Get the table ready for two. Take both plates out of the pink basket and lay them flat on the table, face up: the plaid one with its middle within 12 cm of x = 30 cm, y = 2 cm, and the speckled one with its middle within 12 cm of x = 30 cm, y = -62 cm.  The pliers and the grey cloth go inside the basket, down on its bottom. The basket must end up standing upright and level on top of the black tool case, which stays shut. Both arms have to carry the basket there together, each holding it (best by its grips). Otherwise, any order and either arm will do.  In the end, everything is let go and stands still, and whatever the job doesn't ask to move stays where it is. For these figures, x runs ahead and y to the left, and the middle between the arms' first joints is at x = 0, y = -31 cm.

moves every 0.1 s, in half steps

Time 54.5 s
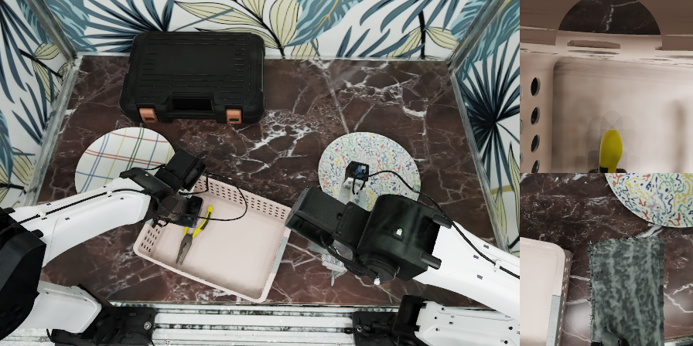C564 R538653298501592539597508479009 L462696320505598521596500473011

R488474499501502506492 L500500500500500500526
R476448496503504512492 L500500500500500500526
R459434497503504516492 L500500500500500500520
R448442497502506514492
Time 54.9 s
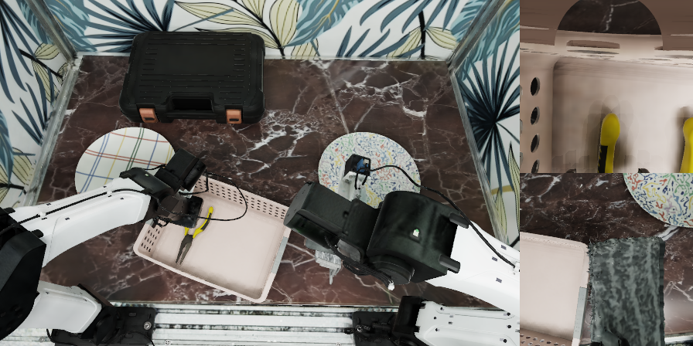C564 R533644297492590542596518479009 L462696320505598521596500473036

R441466501499508512492 L500472500
R433478502498510510492 L500444500
R426488507499510512492 L501416502500500496500
R418494509499510512492 L503396507505500491500
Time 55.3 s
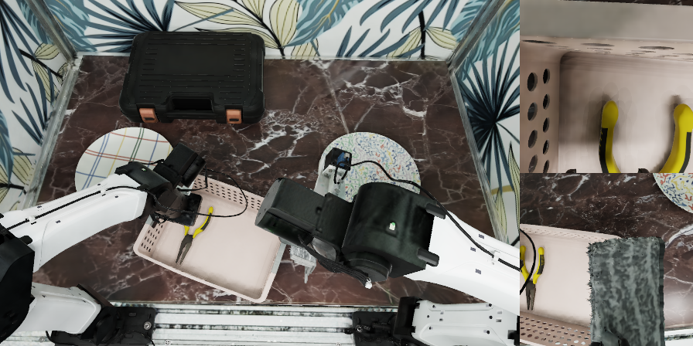C564 R523640297489590542595523477009 L462692320505598519596500473036

R415506511500510513492 L496400502501500484500
R411514512500512515492 L489410494498500481500
R419528511500512515492 L476424491494500472500
R425538508500512515492 L472428491494502463500
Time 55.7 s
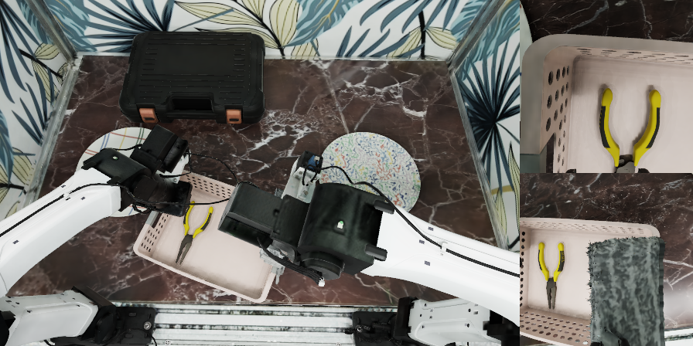C564 R510643298486590541592527473009 L460678320516597520596490475036

R437552507501512513492 L465436492496502453500
R449570504501512511492 L465444492498504448500
R466588502501510506492 L466458487501506445500
R473594504500510504492 L465474481502508442500
